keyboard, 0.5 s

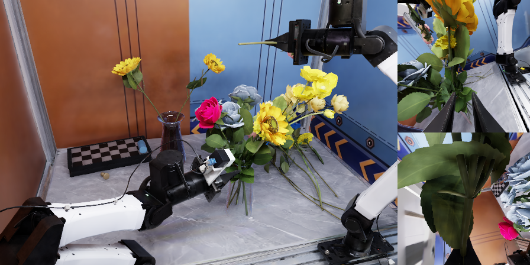R 181 188 823, -80 14 59, 2 98 -21, 1. L 86 466 674, 85 -4 52, 47 51 -72, 30. Camera 721, 0 48 88, 100 0 0

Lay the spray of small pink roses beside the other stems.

R> d9 f13 w16 e1 l3 x1 L> r2
